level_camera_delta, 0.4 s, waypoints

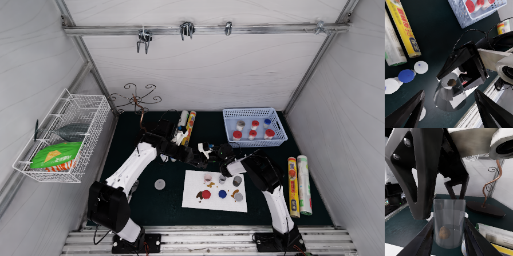R -27 765 425, -99 -11 -7, -7 -6 100, 45. L -44 731 420, 52 82 23, 79 -36 -50, 90. Camera 905, -1 78 62, 100 1 0

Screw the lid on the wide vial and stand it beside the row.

R500500500501500500487 L472474489496492503501
